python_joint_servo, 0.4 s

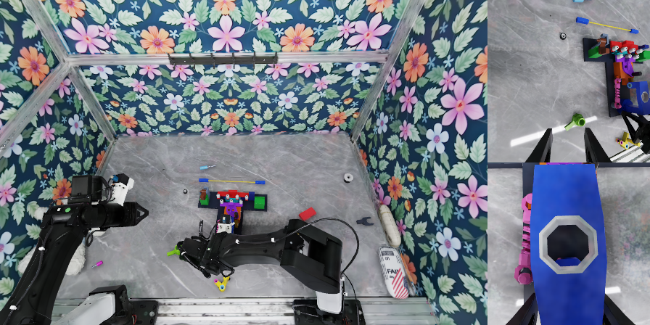R joints 73 107 67 -44 30 77, 181 1 47, 49 -6 -87, -9 -100 2, 57. L joints 6 58 52 -55 26 2, 245 258 178, 45 -38 -80, -13 -92 36, 32. Camera -119 -67 883, 62 1 -78, 0 -100 -1
right.servo_j([1.274, 1.861, 1.171, -0.776, 0.521, 1.338])
right.gripper.move(0.057)
left.servo_j([0.110, 1.020, 0.908, -0.967, 0.451, 0.030])
left.gripper.move(0.032)

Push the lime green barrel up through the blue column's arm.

right.servo_j([1.274, 1.842, 1.170, -0.779, 0.534, 1.341])
right.gripper.move(0.058)
left.gripper.move(0.033)
